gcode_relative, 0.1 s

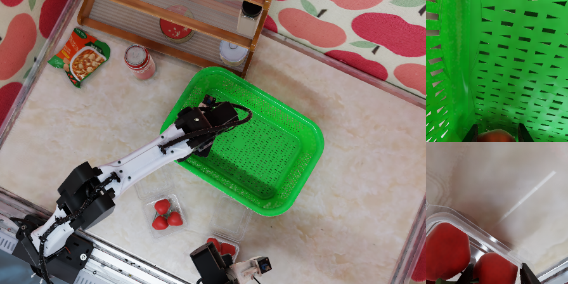R 128 -125 37, -1 -2 -100, -73 -68 2, 44. L 397 95 22, -2 13 -99, 4 -99 -13, 36. Camera 335 -3 966, 9 4 -100, 43 -90 0

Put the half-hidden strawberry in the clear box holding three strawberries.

T1 G91 G1 X9.8 Y3.1 Z9.9 A-0.1 B-1.5 C3.6 S80.2
T2 G91 G1 X0.1 Y-0.6 Z3.1 A-0.2 B-0.2 C0.0 S32.8
